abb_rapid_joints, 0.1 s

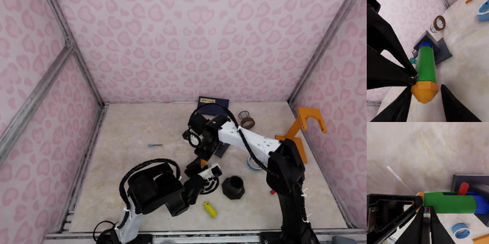R joints 42 121 104 -65 1 -12, 328 -8 98, 10 9 -99, 81 -58 3, 13. L joints -58 117 31 71 -35 38, 307 -2 62, 91 -35 -23, -40 -58 -71, 55. Camera -108 85 871, 63 -1 -78, -1 -100 0
T_ROB_R: MoveAbsJ [42.4,121.1,104.5,-65.3,0.9,-12.1], vmax, fine, tool0;
T_ROB_R: g_MoveTo 12.7;
T_ROB_L: MoveAbsJ [-58.2,117.3,31.5,70.7,-35.5,38.3], vmax, fine, tool0;
T_ROB_L: g_MoveTo 54.6;

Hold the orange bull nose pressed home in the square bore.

T_ROB_R: g_MoveTo 11.9;
T_ROB_L: MoveAbsJ [-58.5,117.4,31.5,71.1,-36.3,38.2], vmax, fine, tool0;
T_ROB_L: g_MoveTo 54.4;
